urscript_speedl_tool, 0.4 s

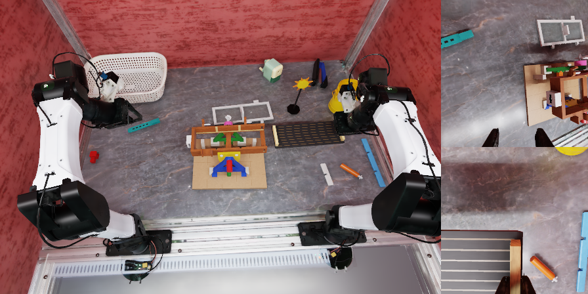R 367 666 431, 4 96 29, 100 -5 5, 8. L -268 588 428, 44 81 38, 89 -44 -9, 31. Camera 831, -2 87 49, 100 2 0

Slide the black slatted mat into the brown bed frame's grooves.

speedl(in_tool([0.003, -0.035, -0.001, 0.02, 0.00, -0.01]), a=5) # right
rq_move(255) # right
speedl(in_tool([0.000, 0.000, 0.000, 0.00, 0.00, 0.00]), a=5) # left
rq_move(163) # left
